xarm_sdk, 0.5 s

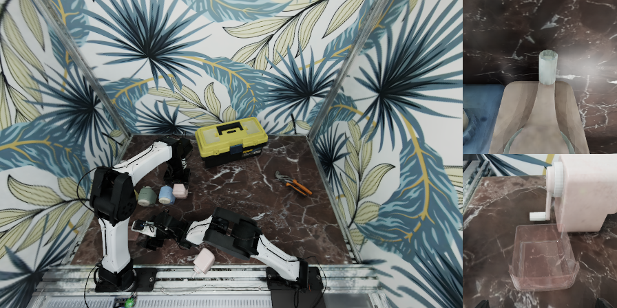R 155 289 25, 4 92 -39, 100 -4 0, 76. L 338 156 83, -20 2 -98, -1 -100 -2, 53. Camera -42 -63 801, 62 -2 -78, -1 -100 1
right.set_servo_cartesian([154.7, 289.1, 25.5, 179.6, -67.1, 88.0])
right.set_gripper_position(693)
left.set_servo_cartesian([337.8, 156.0, 83.1, -179.0, 11.4, -0.3])
left.set_gripper_position(487)

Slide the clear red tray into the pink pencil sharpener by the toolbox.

right.set_gripper_position(700)
left.set_servo_cartesian([334.9, 156.3, 80.8, -178.6, 12.4, -0.4])
left.set_gripper_position(116)
